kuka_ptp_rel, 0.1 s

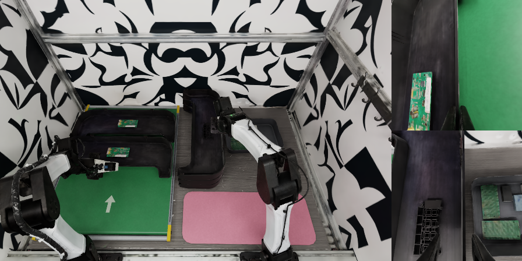R joints 19 116 97 -35 9 17, 509 -159 145, 59 3 -81, 0 -100 -4, 37. L joints 20 99 56 -30 42 113, 353 300 71, 39 -59 -71, -87 2 -49, 4. Camera -104 -43 911, 61 -1 -79, -1 -100 1

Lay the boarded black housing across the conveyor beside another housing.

R: PTP_REL {A1 0.02, A2 0.10, A3 0.08, A4 -0.07, A5 0.20, A6 -0.15}
R: GRIP(36.0)
L: PTP_REL {A1 0.02, A2 0.40, A3 -0.37, A4 0.81, A5 0.01, A6 0.01}
L: GRIP(0.0)
